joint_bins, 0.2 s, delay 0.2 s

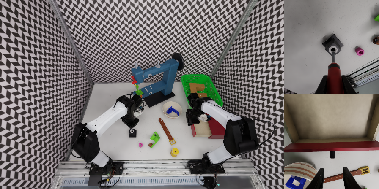R joints 10 90 62 -59 -4 104, 268 -246 86, 2 6 -100, -100 7 -1, 36. L joints -35 89 75 -77 -1 6, 220 154 148, -1 1 -100, -65 -76 0, 22. Camera -120 72 884, 63 1 -78, -1 -100 -2

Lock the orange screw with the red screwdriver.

128 128 128 128 128 128 102 128 128 128 128 128 128 0
